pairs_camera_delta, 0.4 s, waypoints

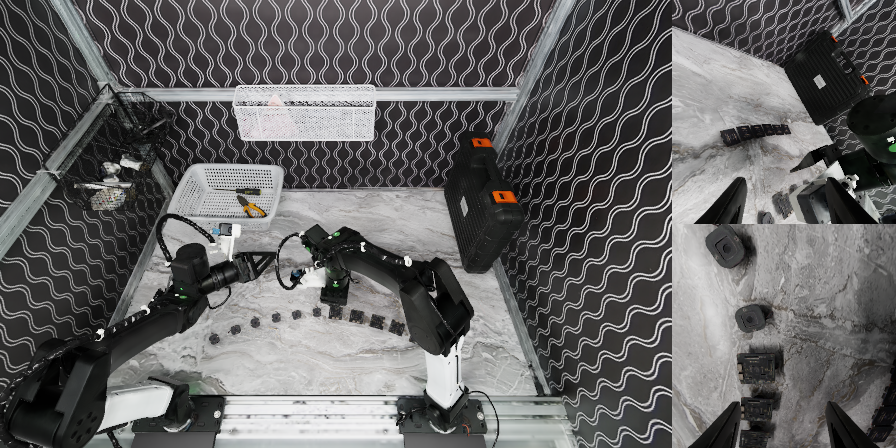R -2 190 872, -3 60 80, 11 -79 60, 61. L -175 82 813, 78 -32 53, 53 -9 -84, 56. Camera 879, 0 -63 -78

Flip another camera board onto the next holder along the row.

R: position x=-37 y=-114 z=+94 rotation rx=-1.7 ry=-22.0 rz=+7.3 grip=-4 | L: position x=+0 y=+0 z=+0 grip=+1
